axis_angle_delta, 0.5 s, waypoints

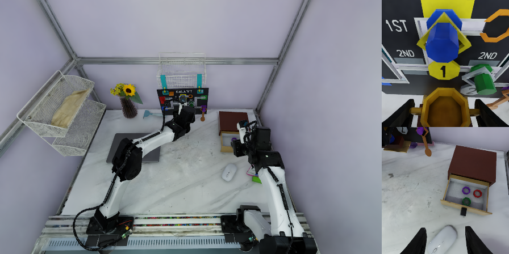R 297 -285 234, 72 15 -68, 20 -98 0, 47. L 543 -28 196, 94 2 -35, 4 -100 4, 70. Camera -130 -54 881, 63 -1 -78, -1 -100 1

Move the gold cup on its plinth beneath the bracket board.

right position: 0.0 0.0 0.0; gripper: 4.8
left position: 1.2 -0.3 -1.4; rotation: 0.38 0.38 -0.84 2.1; gripper: 3.0
